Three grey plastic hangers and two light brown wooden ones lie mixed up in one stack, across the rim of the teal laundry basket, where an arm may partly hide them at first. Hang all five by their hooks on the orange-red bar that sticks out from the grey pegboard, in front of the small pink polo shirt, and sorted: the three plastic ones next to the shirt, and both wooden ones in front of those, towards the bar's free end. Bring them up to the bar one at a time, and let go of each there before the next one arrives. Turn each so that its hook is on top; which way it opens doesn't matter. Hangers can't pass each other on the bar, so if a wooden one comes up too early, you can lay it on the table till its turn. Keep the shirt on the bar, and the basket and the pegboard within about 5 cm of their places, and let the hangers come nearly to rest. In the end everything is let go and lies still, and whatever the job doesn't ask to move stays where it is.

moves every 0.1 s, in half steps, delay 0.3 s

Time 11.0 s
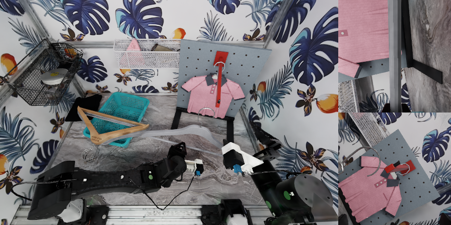C551 R551593308476498597554417512093 L517652327542531585482595474009

L528482502503504486492
L526484502503504486492
L526482502503504486492
L524482502503504486492
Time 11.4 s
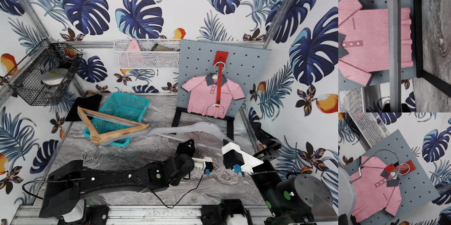C551 R551593308476498597554417512093 L526646328546525585487597478009

L522482500501504488492
L516482499501502490492
L510484499501502492492
L506492499
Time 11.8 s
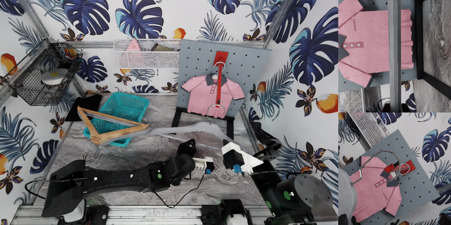C551 R551593308476498597554417512093 L527646328546524585489597479009

hold
L500506498
L498506500
L498504500
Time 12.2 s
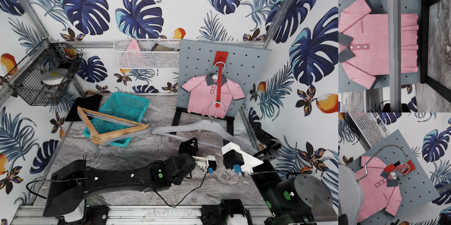C551 R551593308476498597554417512093 L529644328548521585493598480009

L498504500
L498504500
L498504500
L498504500
L498504500
L498504500
L498504500
L498504500
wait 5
L509504511500502500492
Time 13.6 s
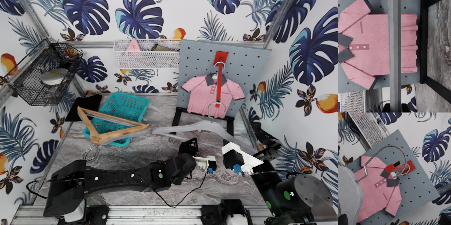C551 R551593308476498597554417512093 L529644328548521585493598480009

L518506520500504502492
L523504534
L526498546
L523486560502502498492
L522480564
L522488564
L522500564
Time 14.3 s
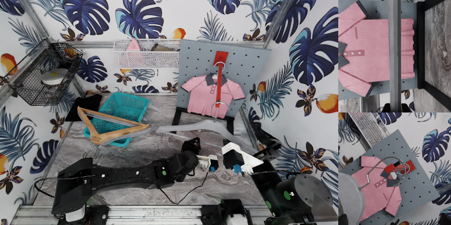C551 R551593308476498597554417512093 L533647331550523583491597478009

L523516562502504504492
L523526562501506508492
L523518576501506506492
L524506589503504506492
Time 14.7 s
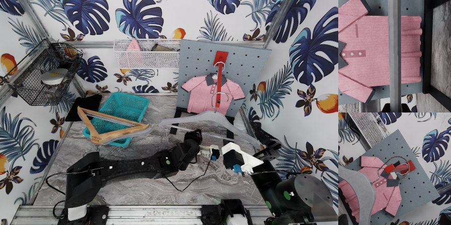C551 R551593308476498597554417512093 L536646341550523584493597478009

L525502601503504506492
L523508606501504508492
L520502608502502504492
L520498608504500502492
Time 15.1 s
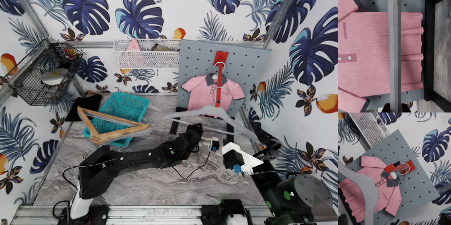C551 R551593308476498597554417512093 L539650353550524583491597477009

L518494592506500501492
L515488576508500499492
L507498553
L503506538504500502492
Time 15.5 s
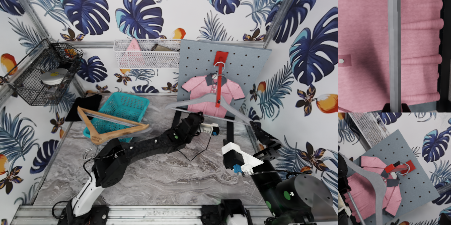C551 R551593308476498597554417512093 L543650371549523584493597478009

L498508524
L496502518
L497496512
L497496512
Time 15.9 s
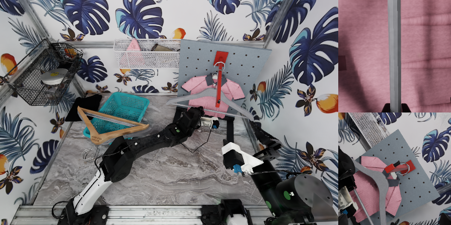C551 R551593308476498597554417512093 L544651379548521585494598479009

L497498512
L497496512
L497498512
L497498508
L500498504
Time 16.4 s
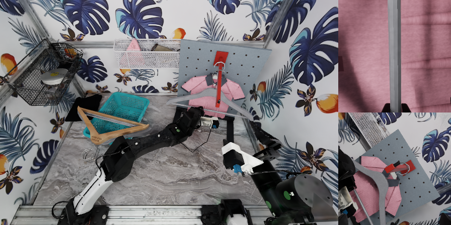C551 R551593308476498597554417512093 L544651379548521585493598479009

hold
hold
hold
hold
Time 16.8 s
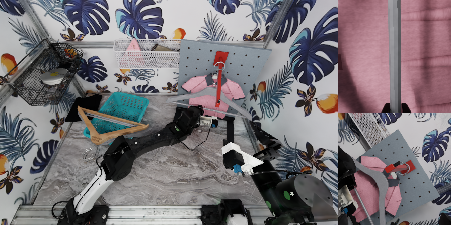C551 R551593308476498597554417512093 L543651381548521585492598480009

L500498498500500498524
L500500498500500498524
L500500498500500498519
hold
hold
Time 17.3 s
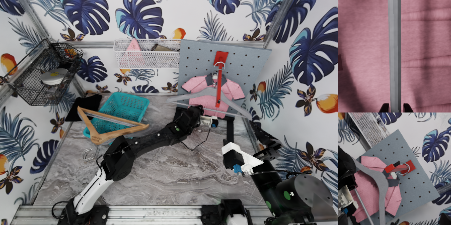C551 R551593308476498597554417512093 L544651381548521585492598480022

L500504498
L500504498
L497502490498500500521
L496498480498500500521
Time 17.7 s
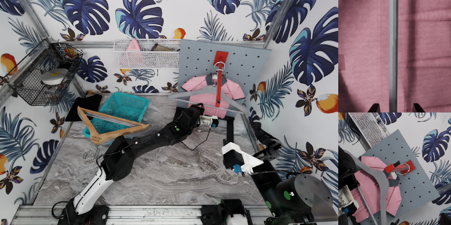C551 R551593308476498597554417512093 L544650381548520585493598481032

L490494473498500502511
L489474469
L488444455505500494500
L487434443505500492500
